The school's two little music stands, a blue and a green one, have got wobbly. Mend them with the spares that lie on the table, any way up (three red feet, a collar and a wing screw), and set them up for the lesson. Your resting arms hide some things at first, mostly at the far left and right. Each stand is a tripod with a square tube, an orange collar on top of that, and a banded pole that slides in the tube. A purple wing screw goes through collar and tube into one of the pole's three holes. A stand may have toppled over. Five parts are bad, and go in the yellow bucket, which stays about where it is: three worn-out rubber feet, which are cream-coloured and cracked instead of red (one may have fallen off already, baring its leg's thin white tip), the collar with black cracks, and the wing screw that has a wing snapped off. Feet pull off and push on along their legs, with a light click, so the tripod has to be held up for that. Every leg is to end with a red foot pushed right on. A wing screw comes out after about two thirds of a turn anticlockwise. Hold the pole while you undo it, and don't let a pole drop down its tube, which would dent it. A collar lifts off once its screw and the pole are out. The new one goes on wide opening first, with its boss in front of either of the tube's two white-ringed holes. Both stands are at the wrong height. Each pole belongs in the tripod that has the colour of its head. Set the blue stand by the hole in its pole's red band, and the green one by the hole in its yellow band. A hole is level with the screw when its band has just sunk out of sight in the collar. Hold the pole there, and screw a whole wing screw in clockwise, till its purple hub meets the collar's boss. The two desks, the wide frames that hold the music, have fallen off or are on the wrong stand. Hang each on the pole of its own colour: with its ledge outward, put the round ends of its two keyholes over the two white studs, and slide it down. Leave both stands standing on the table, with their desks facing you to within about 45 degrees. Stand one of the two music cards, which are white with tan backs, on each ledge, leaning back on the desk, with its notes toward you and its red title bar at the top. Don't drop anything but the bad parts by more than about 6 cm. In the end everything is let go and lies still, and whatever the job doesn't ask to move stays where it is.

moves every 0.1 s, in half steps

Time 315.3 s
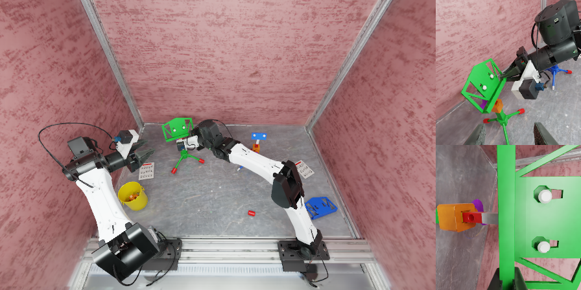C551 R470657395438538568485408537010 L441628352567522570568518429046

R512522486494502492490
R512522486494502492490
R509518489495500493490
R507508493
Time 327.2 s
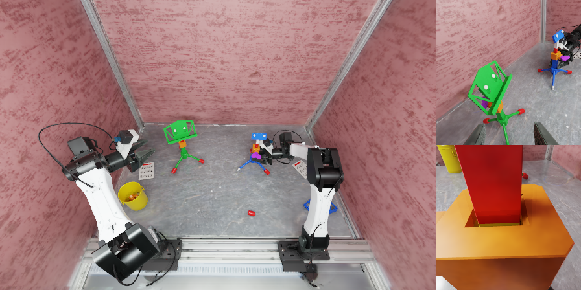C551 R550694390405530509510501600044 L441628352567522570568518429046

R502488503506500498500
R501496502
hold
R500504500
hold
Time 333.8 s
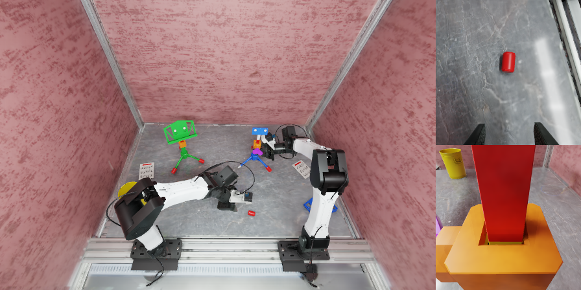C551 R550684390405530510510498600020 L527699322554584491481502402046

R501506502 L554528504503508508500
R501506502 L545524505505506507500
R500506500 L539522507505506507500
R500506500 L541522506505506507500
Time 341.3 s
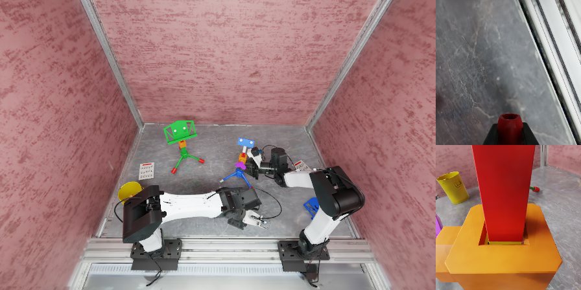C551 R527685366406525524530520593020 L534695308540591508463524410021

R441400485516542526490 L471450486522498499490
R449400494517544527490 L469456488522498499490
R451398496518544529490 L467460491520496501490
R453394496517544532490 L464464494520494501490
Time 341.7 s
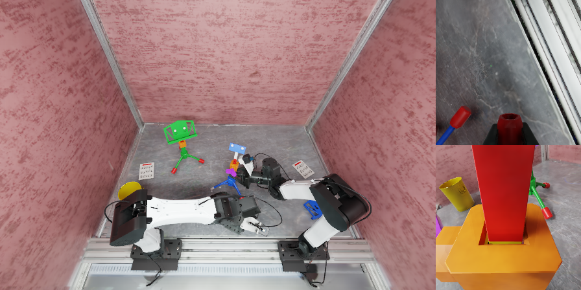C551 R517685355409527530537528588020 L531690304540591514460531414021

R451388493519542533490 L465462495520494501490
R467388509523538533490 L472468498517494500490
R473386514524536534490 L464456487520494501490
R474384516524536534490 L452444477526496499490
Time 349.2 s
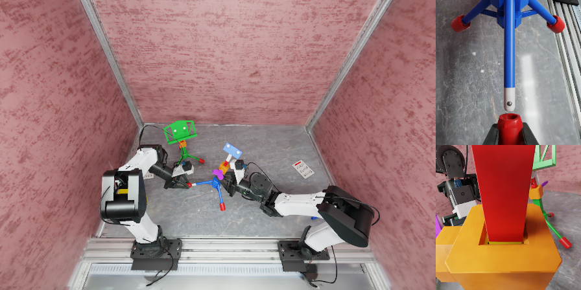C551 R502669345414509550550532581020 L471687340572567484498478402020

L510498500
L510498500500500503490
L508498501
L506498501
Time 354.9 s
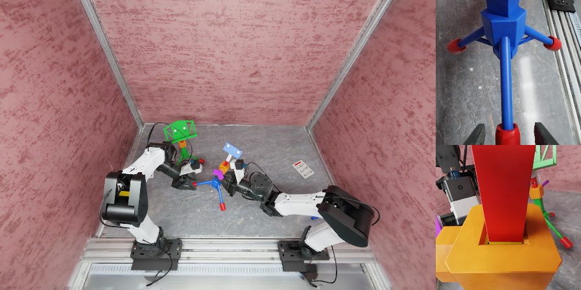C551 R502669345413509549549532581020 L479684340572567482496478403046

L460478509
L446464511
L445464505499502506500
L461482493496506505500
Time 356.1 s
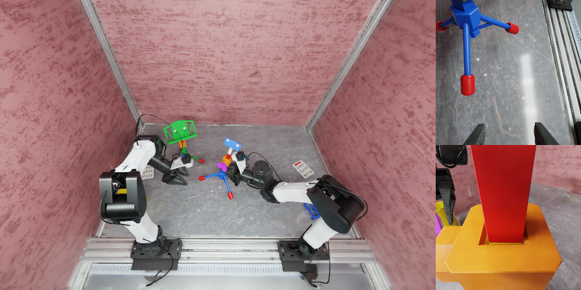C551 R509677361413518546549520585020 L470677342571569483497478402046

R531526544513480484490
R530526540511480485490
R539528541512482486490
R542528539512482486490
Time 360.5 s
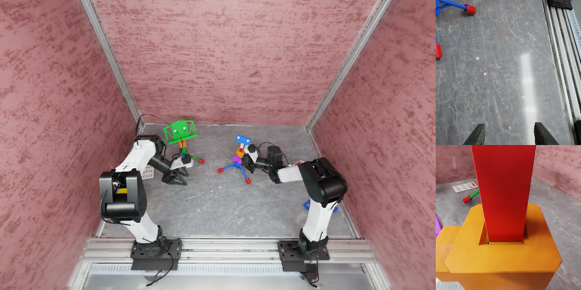C551 R528690382411524539540501592020 L470677343570569482497478403046

R504508495
R504510495
R504510495
R502508499
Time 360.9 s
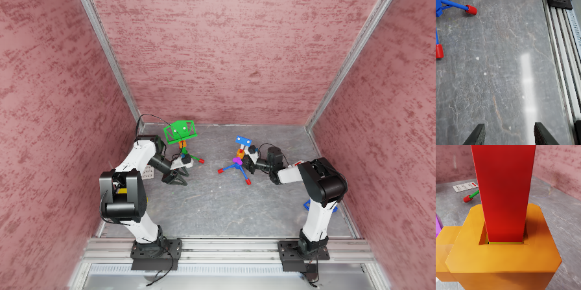C551 R528691381411524539540500592020 L470677343570569482497478403046

R501504502
hold
hold
hold
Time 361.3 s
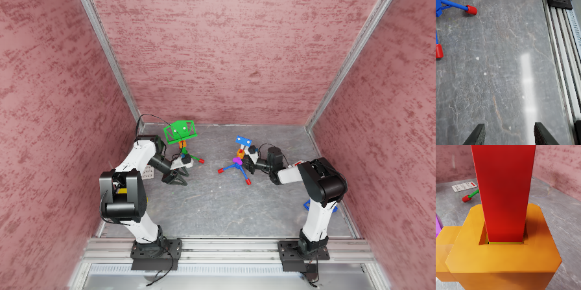C551 R529691381411524540541500591020 L470677343570569482497478403046

hold
hold
hold
R499502498500500500527 L506502505508500501500
R499502498500500500527 L514502512518498502500
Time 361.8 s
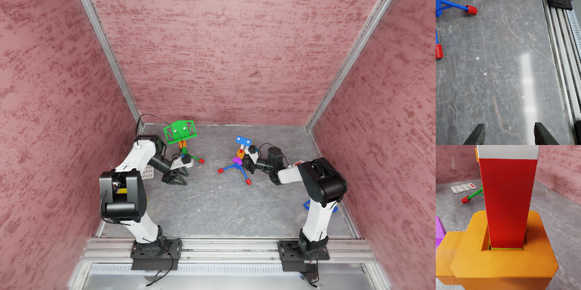C551 R528689382411521541541497591036 L470677343570569483497479402046

R523502484496498498519 L518504519528498505500
R549514468485498496500 L523504518533498506500
R568510457488496494500 L523502523535496507500
R575506450493494493500 L520504528535494507500
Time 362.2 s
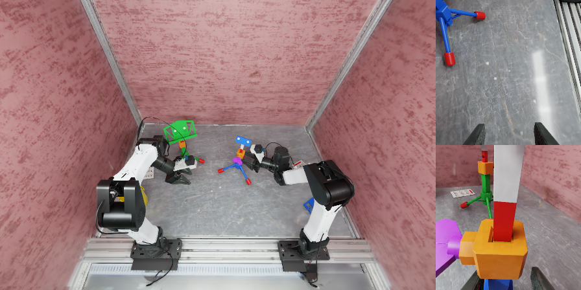C551 R535683381411516542541490591046 L474677344569572493498492400046

R554504455504488492500 L519506531536494509500
R534506459513484491500 L516508533537494511500
R519508465519482489500 L524508534542492514500
R516506467525484490500 L529506538550490516500
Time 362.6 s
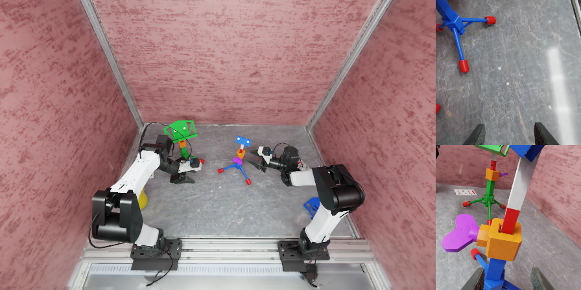C551 R541678378409512539535474590046 L479677346567574504498507400046

R518500470527484490506 L535504539556488517500
R518496473527484490506 L533498547560484516500
R519494475529486492505 L532494553560480516495
R516494474529486492500 L533492560562478515500
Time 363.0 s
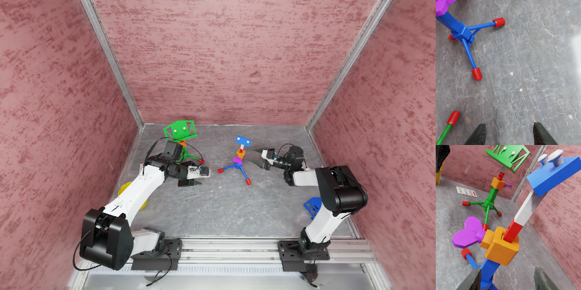C551 R543673376406506535528452583052 L486678346562575521497529404044

R517492476529486492500 L534488562564478514500
R518494477529484492500 L533484565567476512500
R518492480529484492505 L533476565569476510500
R516490481529486492505 L533470565571474506500
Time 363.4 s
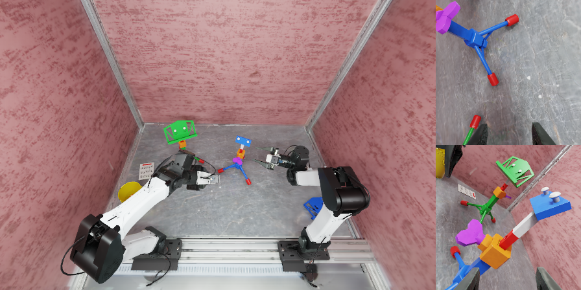C551 R546668374404501528520432571056 L493680348556573540495550414042

R514486485531486492505 L533462565572474505500
R515482487531486492500 L535458563573474502500
R517480490531486492500 L535452563573474500500
R519482492530488494500 L537448562574476497500
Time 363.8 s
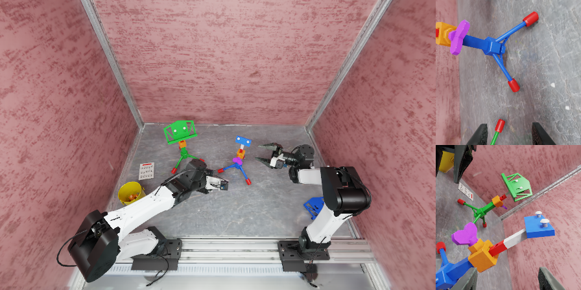C551 R548662372402498521513415552059 L501680351551563559494571430042

R515484497528490495500 L537450559572476498495
R510486503525492494500 L536448555572478498495
R499490513522496497500 L536442551574478497500
R492496523518500497500 L533438547574478494500
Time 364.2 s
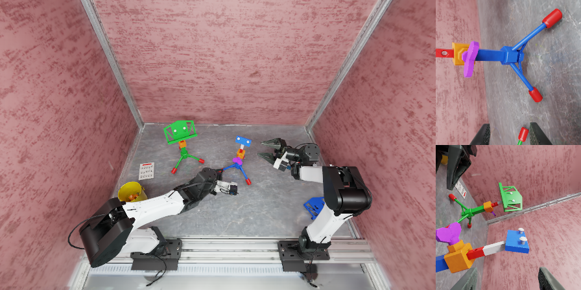C551 R549654371401495515508404527059 L509681354548549573490586450038

R484500529518504497500 L533436543575478491500
R477500533518504497500 L532432541574478490500
R482510530503504498500 L530432535574478490500
R488522528488506501500 L527428532572480491500
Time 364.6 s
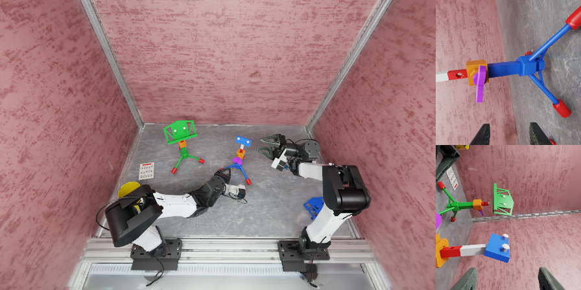C551 R546649372401494512506400505059 L518682357545530584485595474038

R497532527476508500500 L520436525565482491500
R498534526471508501500 L509440520555484491500
R498534526470508502500 L502440516545484490500
R497530524470508502500 L496440512538486488500
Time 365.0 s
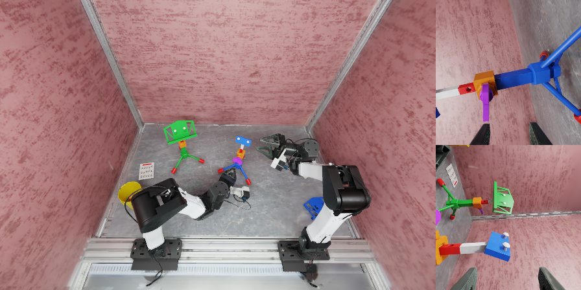C551 R546649373401495513506400504059 L522682359544516588479598493038

R498530521470506502500 L498444511532486487500
R498528518472504502500 L500452510528488488500
R499526513476504500500 L501458509526488489500
R501522509480502499500 L501458509525488490500
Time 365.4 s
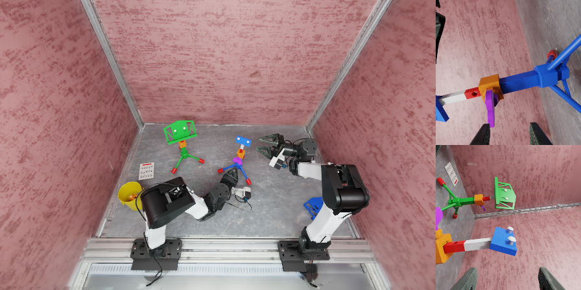C551 R546652375401495516507401511059 L524682360544510589476597501038

R500514503486500500500 L497458510524488488500
R500508500493500500500 L493456507520488486500
R500504497 L489456508516488484500
R500504497 L487456506513488484500
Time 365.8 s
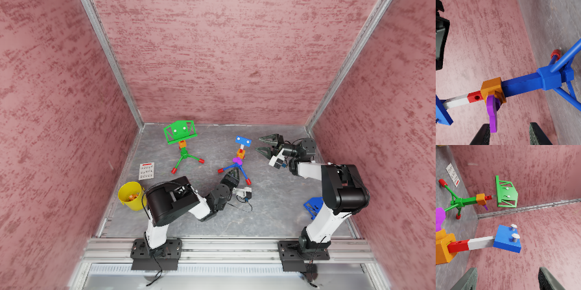C551 R546652376402495517507401515059 L525682360543507590475597505038

R499504496 L487458506513488484500
R500502497 L486460505512490482500
L486462505510490483500
L488466504508490484500
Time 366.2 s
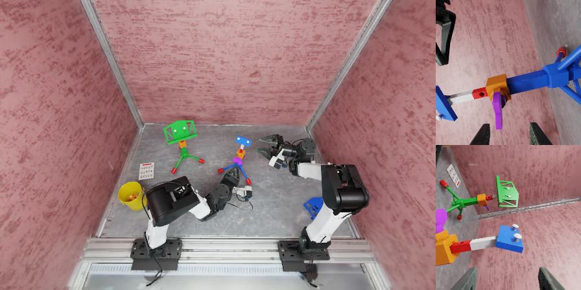C551 R546653376402495517507402516059 L525680361541504591477597506038

L491474501508492487500
L494478502506496491500
L498486501505498494500
L498492501
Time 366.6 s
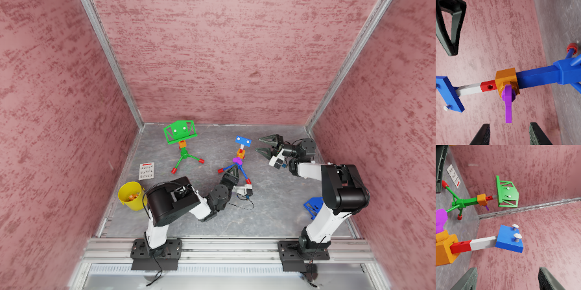C551 R546653376402495517507402517059 L524677361539499592481598509038

hold
hold
L500504500
L500504500
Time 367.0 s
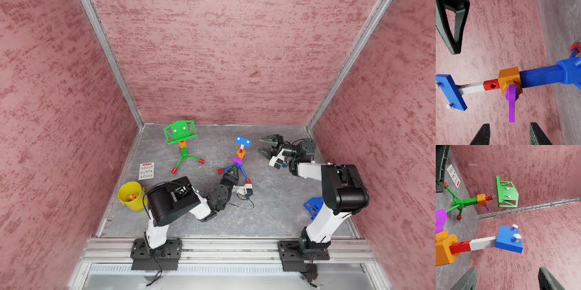C551 R546653376402495517507402516059 L524676361539498592482598509038

L500504500
L500504500
L500504500
L502504499
L502504499
L500504500
hold
R488500504 L506504513
R476500505497500500500 L513504522498502501500
R465500510 L520502532
R463496514498504501500 L518500539
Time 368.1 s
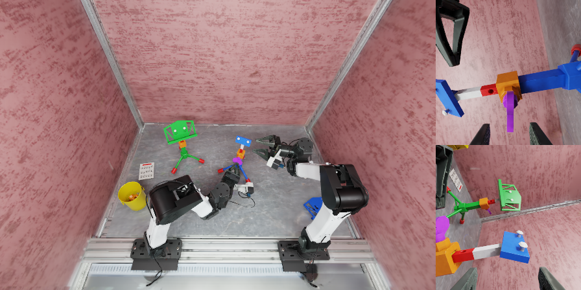C551 R543654375401496515507402519059 L526677364539498592482598509038

R475490517503506500500 L512502528
R481486518506508501500 L512504524
R481484518506506501500 L512502521
R479482515507506500500 L513500522
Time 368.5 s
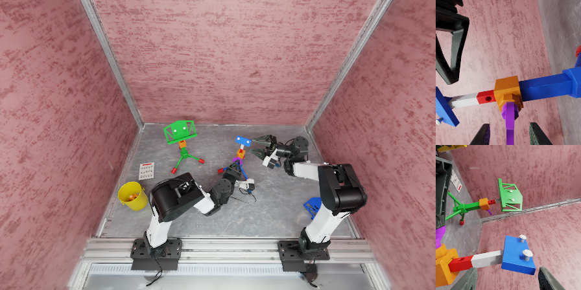C551 R539655376401496516507402520059 L527677368539499592481598509038

R482482513507504500500 L509500520
R484484512507504500500 L506502513
R485482510508504501500 L505504507
R481480511508504501500 L503502505
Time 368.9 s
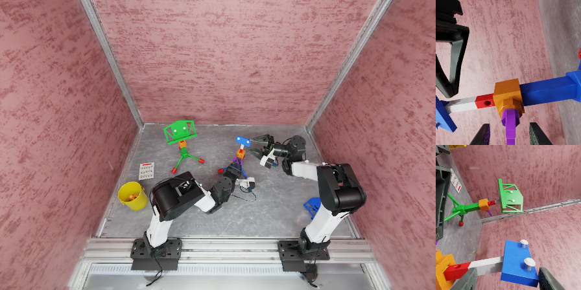C551 R537655376401496516507402520059 L528677369539499592481598509038

R481480511508502501500 L502500503
R485482510508502501500 L502500503
R491484511508504501500 L502500503
R495490511507504500500 L502498503
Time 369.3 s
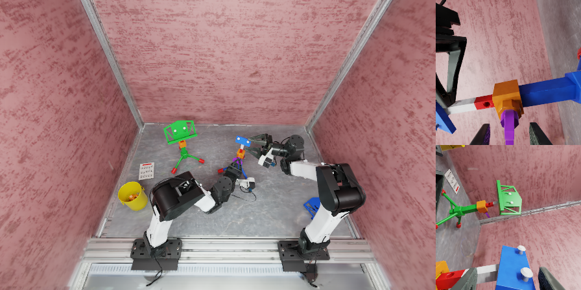C551 R535653376401496515507402519059 L528677369540499592481598509038

R498490511507504500500
R497490510506504501500
R497488510506504501500
R499490508
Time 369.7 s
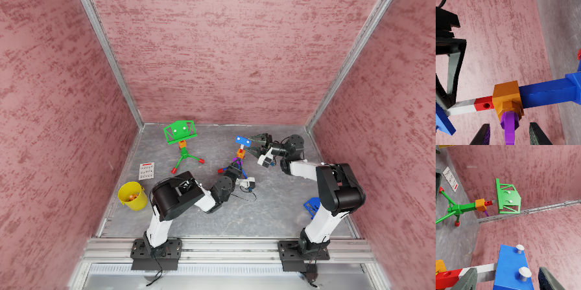C551 R534653377401495516507402518059 L528677370540500592481598509038

R499492506
R500496503
hold
R500500500500500500466 L500498500500498500462
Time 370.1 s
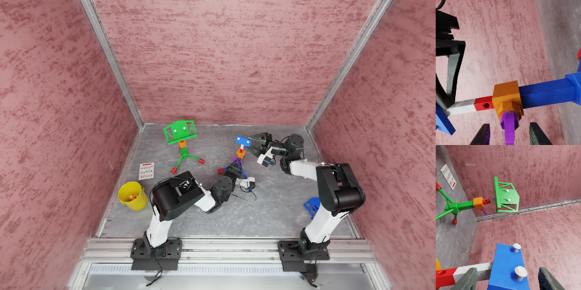C551 R534652377402495517508402516052 L528677370540500592481598509026

R500500500500498500466 L500498500501500502462
R499500498500498500481 L498500501501500502485
R499502498499498498493 L500498500500500500494
R499502498500498500493 L500498500500500500494
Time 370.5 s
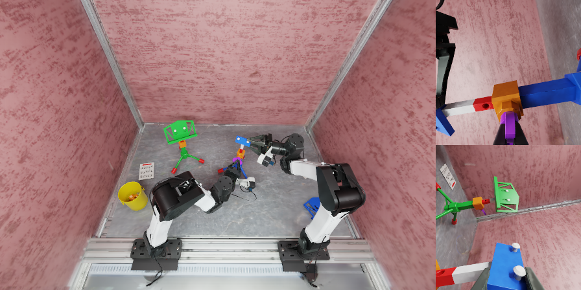C551 R534652378402495517508402516032 L528677370540500592481598508007

R499502498500498500493 L500498500501500502494
hold
hold
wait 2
L499498498484500460494
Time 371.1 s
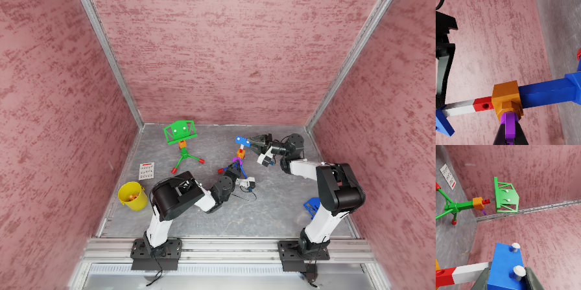C551 R534652378402495517508402516032 L528677370540500592482598508007

L499498498465502419494
L499498498451504385494
L499500498443504367494
L498500497438504357494
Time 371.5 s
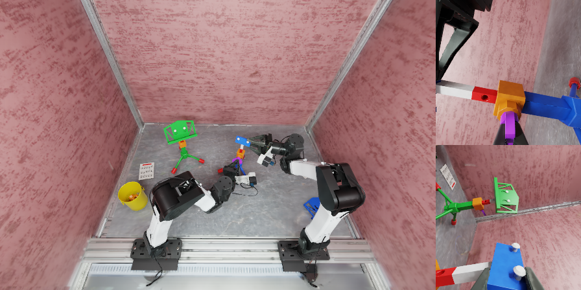C551 R534652377402495517508401515032 L528677370540500592529595487007

L499500496435504352494
L499502496434504351494
L499502496434504351494
L499502496434506351494
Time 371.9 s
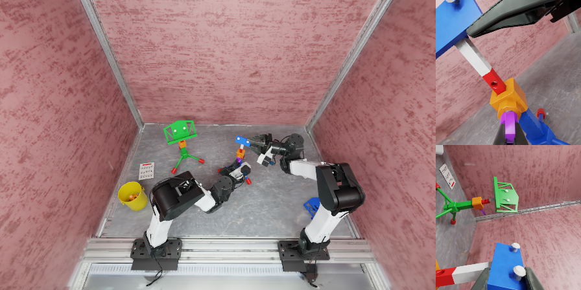C551 R534652378402495517508401515032 L528677370540499592581547465007

L498504494434506351494
L500504493434506351494
L501504492434506351494
L501504492434506351494
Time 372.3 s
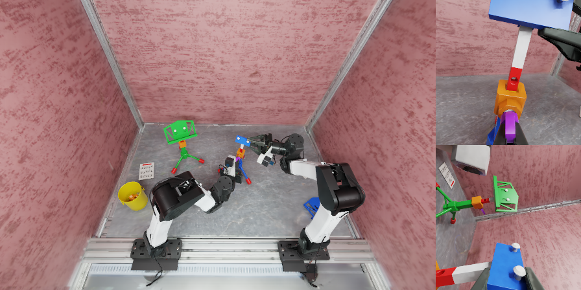C551 R534652378402495518508401515032 L528677370540499592588472462007

L500504493433506354494
L500504493433508354494
L499504491433508354494
R499502496 L500504490435508352494
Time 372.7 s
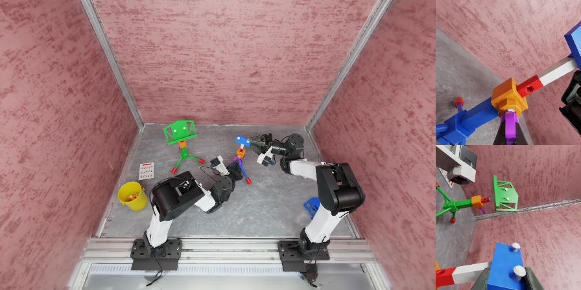C551 R534652378402495518508401515032 L528677370539499592545413480007

R499502496 L502504489436508354494
R499502496 L502502489436508354494
R499502496 L500502490436508354494
R499502496 L500502490452508394494
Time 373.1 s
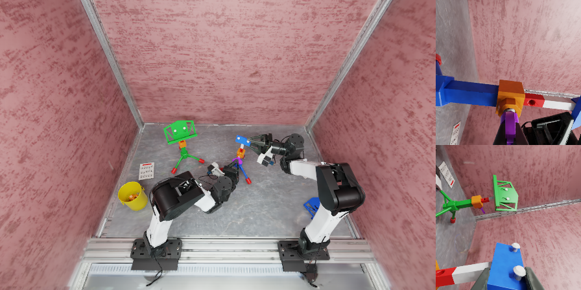C551 R535652378402495518508401515032 L528677370539499592478403508006

R499502496 L500500490470506433494
R499502496 L500500486484504467494
R499502496 L498500480491504484494
R499502496 L496500481496504491494
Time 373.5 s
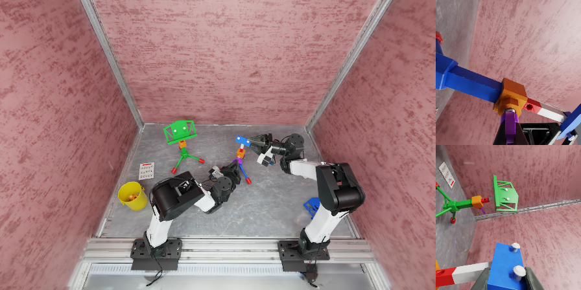C551 R534652378402495517508402515032 L528677369539499592459410516007

L493500476497504495494
L492500474
L493498476
L493498480
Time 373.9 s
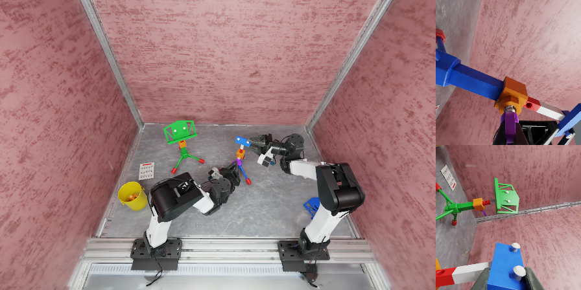C551 R534652377401495516507402516032 L527678367540499592459411517007

L495496486
L495496486
L495496486
L495496486
L497496490
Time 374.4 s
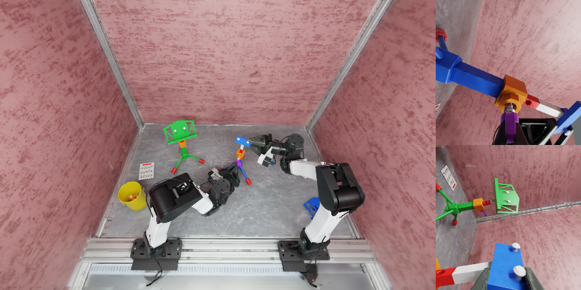C551 R534652377401495516508402516032 L527678366541499591459411518007

L498498494
hold
hold
hold
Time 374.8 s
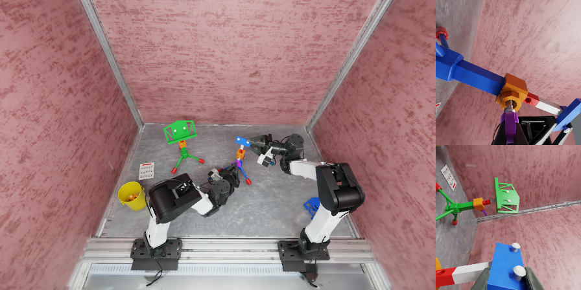C551 R534652377401495516508402516032 L527678365541500591459411518007

hold
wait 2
R500498500500500500514
R500498500500500500513
R501496502503502500509
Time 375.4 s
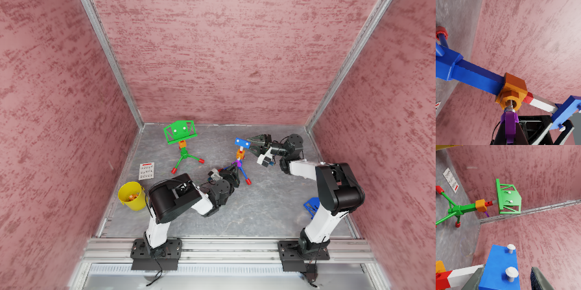C551 R534653377401496516507402520045 L527677365541499591458411518006

R505492504507502500500
R505490504507502500500
R505490504507502500500
R505490504507502500500
R502490503508502501500
R501500502510502500500
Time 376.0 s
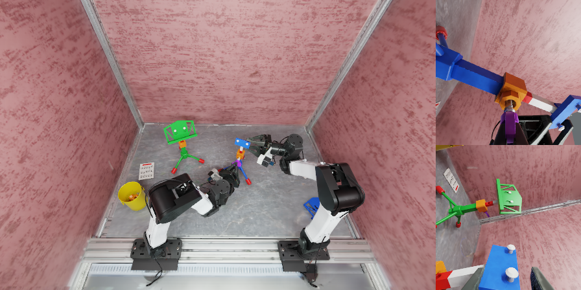C551 R534653377401496516507402519045 L527677365541499591458411518006

R501508502510502500500
R501518502507502500500
R502526503
R501530504
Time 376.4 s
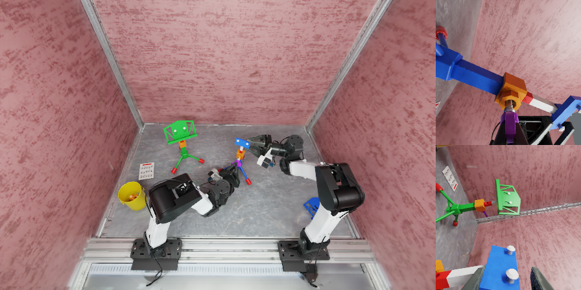C551 R534653376401495516507401515045 L527677365541499591458411518006

R502534506
R501536504
R501536504
R501534504
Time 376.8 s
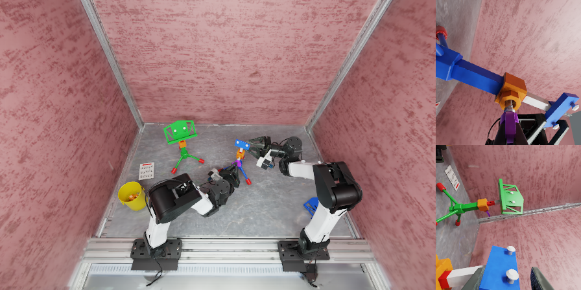C551 R534656376401495515507401515045 L527677365541499591458411518006

R502528506
R502522506
R501520504
R501520504
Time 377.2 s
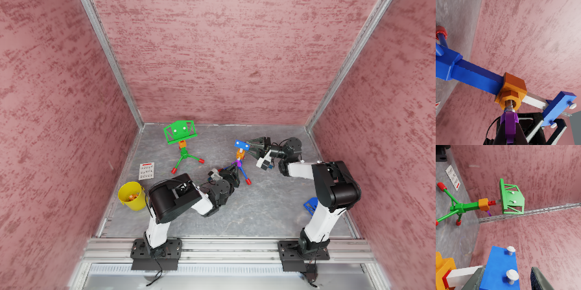C551 R534657376401495515507401515045 L527677365541499591458411518006

R501520504
R501516504
R501508504
R501502504
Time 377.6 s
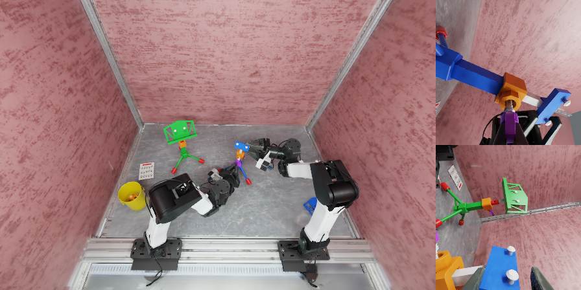C551 R534659377401496516507402516045 L527677365541499591458411518006

hold
R500500503498502501492
R500500503498502501492
R500498503498500501495
